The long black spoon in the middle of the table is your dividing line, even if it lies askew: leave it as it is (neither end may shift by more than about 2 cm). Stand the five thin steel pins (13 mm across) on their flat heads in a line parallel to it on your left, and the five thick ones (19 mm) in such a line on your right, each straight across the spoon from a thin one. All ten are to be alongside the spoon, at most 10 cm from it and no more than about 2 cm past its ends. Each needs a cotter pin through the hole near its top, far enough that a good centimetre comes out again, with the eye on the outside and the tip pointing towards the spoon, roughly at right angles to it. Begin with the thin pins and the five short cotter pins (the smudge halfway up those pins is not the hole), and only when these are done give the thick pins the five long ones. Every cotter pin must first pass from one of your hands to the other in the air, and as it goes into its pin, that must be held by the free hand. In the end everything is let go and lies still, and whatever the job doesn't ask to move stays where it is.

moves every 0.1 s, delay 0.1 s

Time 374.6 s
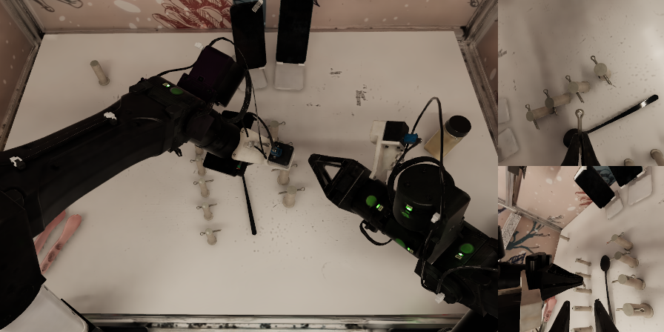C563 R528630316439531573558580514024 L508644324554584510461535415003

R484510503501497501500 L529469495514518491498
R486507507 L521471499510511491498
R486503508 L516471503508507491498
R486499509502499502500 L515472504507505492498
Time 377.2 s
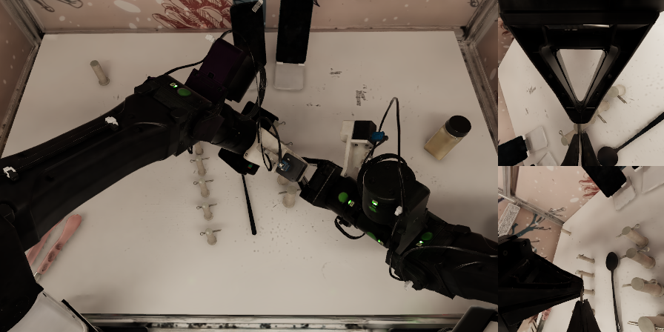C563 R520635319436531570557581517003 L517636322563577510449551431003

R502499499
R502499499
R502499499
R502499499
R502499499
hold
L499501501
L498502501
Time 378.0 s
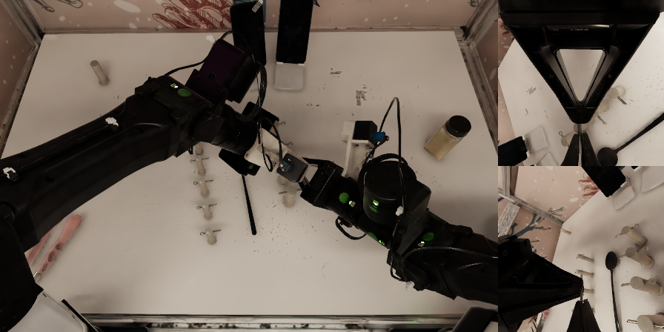C563 R520635318436531570557580516003 L517636322564576510449551431003

L499502501
hold
L499501500500501501539
L499501500500501501539
L499501500500501501526
R500502500
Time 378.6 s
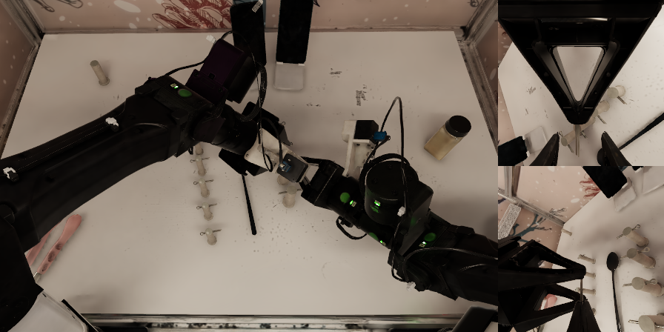C563 R520634318436530570557581517003 L517636322563577510449551431040

R500503500
R500504500
R500503500
R499503500
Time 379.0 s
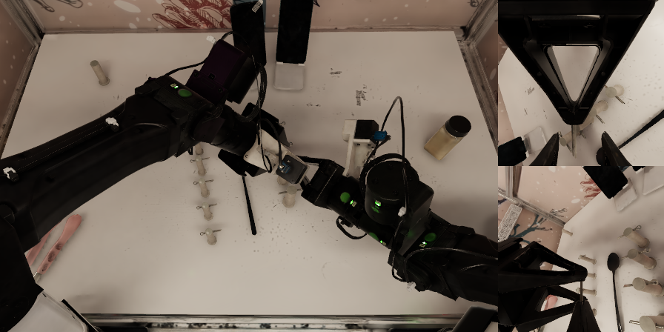C563 R520634318436530570556581517003 L517636322563577510448551431040

R499504499 L492499507
R500504500 L483498513
R500503500 L462500524498493498500
R501502500 L446502531496487495500
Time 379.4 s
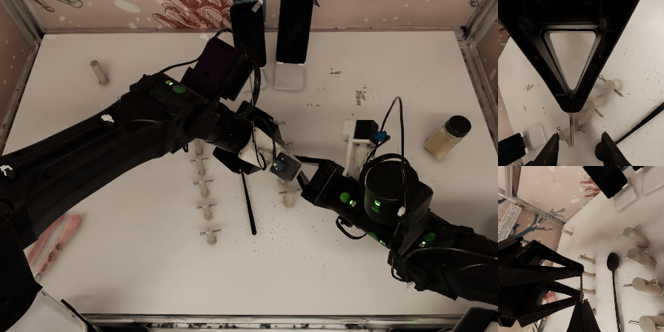C563 R520634318436530570557581517003 L513637324562578511449550431040

L434508533493478491500
L429512530491471488500
L431510529491467485500
L435505533493465482500
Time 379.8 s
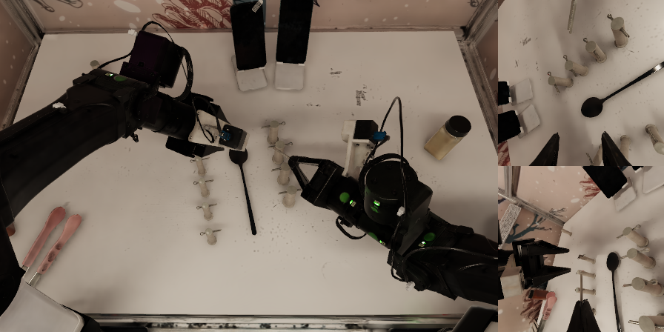C563 R520634318436530570557581517003 L486644337560577522476544413040

L435504537494464481500
L435504538495463480500
L435505539496464479500
L434510539495464479500
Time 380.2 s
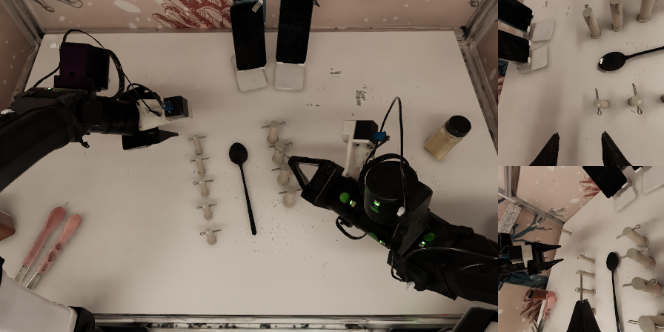C563 R520634318436531570557581517003 L464646347558571540514539409040

L433515539495466478500
L432517539495467478500
L431515538496468477500
L431512540498469477500
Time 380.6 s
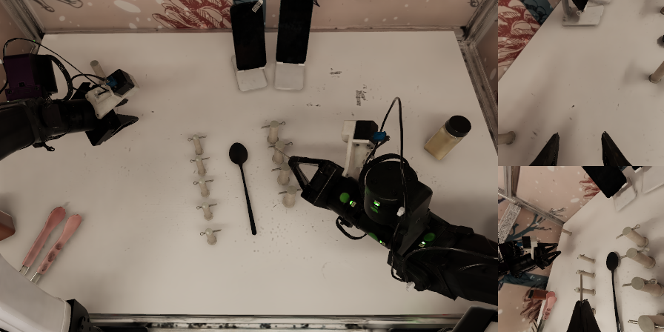C563 R520634318436531570557581517003 L439653358551565557554527420040

L430506544501471478500
L429503547503472478500
L439507544503477480500
L450512541503481482500
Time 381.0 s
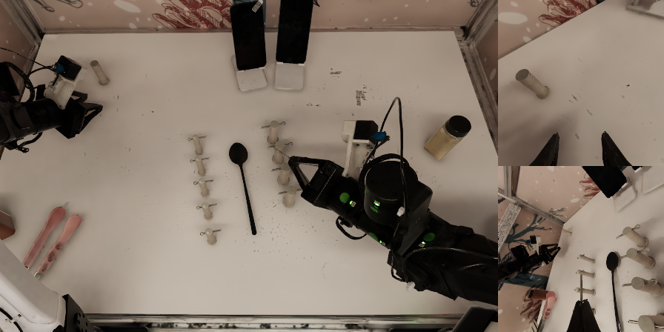C563 R520634318436531570557581517003 L412660371541557571583509445040

L475514531503489488500
L494513524503495492500
L503505515504498496500
L502499511504500498500
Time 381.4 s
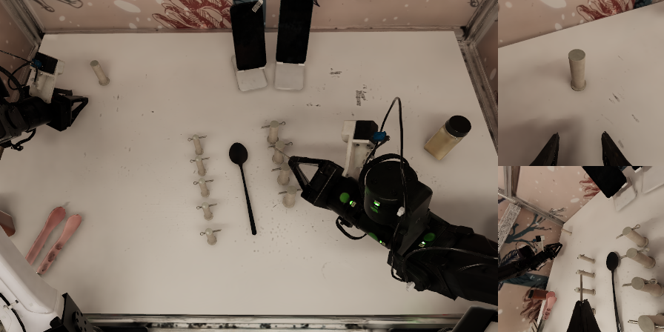C563 R520634318436531570557581517003 L405666377538555574589500454040

L503495509505501499500
L502496508504501499500
L503497507503501499500
L503498506503501499500
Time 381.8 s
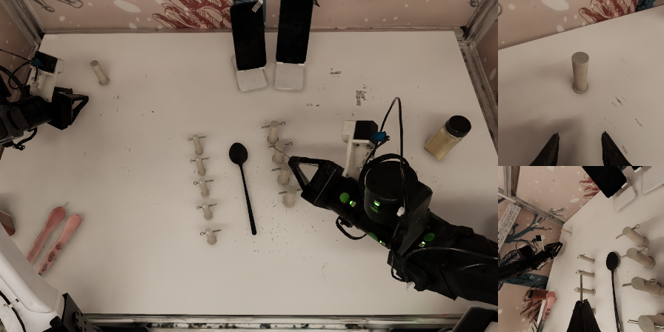C563 R520634318436531570557581517003 L405665379538553576589500455040

L503499505
L503500503
hold
hold
